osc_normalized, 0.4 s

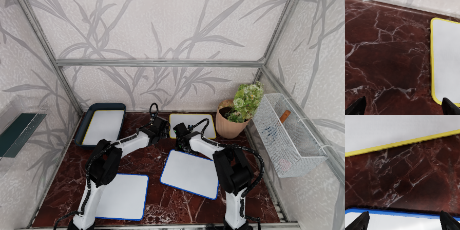R 411 -151 53, 44 -13 -89, -23 -97 3, 83. L 513 18 73, 72 -6 -69, 8 -98 16, 84. Camera -121 -34 888, 69 -3 -73, -2 -100 2

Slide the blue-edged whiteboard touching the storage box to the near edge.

[0.031, 0.060, -0.054, 0.031, 0.002, -0.057, -0.83, 0.075, 0.000, -0.014, 0.012, -0.033, -0.054, -0.85]
